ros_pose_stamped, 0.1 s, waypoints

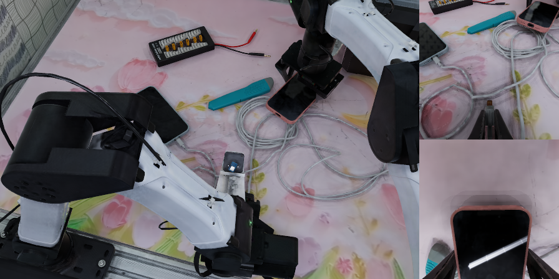R 457 -57 35, 11 1 -99, -43 -90 -6, 73. L 184 41 36, 83 16 -54, 17 -99 -3, 9. Camera -126 -15 720, 50 15 -85, 26 -96 -1
right_pose: {position: {x: 0.4569, y: -0.0567, z: 0.0347}, orientation: {x: -0.974, y: 0.220, z: -0.051, w: 0.019}}
right_gripper: {position: 0.0731}
left_pose: {position: {x: 0.1843, y: 0.0410, z: 0.0365}, orientation: {x: -0.875, y: -0.065, z: -0.477, w: 0.055}}
left_gripper: {position: 0.0094}

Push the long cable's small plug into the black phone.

right_pose: {position: {x: 0.4475, y: -0.0620, z: 0.0967}, orientation: {x: -0.973, y: 0.222, z: -0.060, w: 0.023}}
right_gripper: {position: 0.0314}
left_pose: {position: {x: 0.1863, y: 0.0313, z: 0.0709}, orientation: {x: -0.869, y: 0.034, z: -0.493, w: -0.025}}
left_gripper: {position: 0.0000}
